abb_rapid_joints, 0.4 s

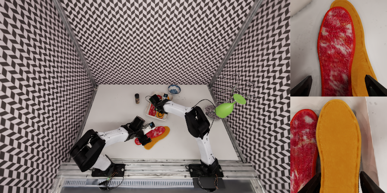R joints 38 126 96 -39 31 54, 443 -71 41, 54 -24 -81, -38 -93 2, 62. L joints -41 83 35 -10 16 18, 213 58 34, 19 -55 -82, -90 -43 8, 90. Camera -116 69 889, 63 1 -78, 0 -100 -1
T_ROB_R: MoveAbsJ [38.2,126.4,95.5,-38.9,31.5,54.1], vmax, fine, tool0;
T_ROB_R: g_MoveTo 61.6;
T_ROB_L: MoveAbsJ [-41.3,83.2,35.3,-10.1,16.0,17.9], vmax, fine, tool0;
T_ROB_L: g_MoveTo 90.3;

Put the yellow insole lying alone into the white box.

T_ROB_R: MoveAbsJ [38.1,125.9,93.8,-37.8,31.4,54.0], vmax, fine, tool0;
T_ROB_R: g_MoveTo 76.6;
T_ROB_L: MoveAbsJ [-40.6,87.0,32.7,-4.8,16.0,18.2], vmax, fine, tool0;
T_ROB_L: g_MoveTo 90.8;
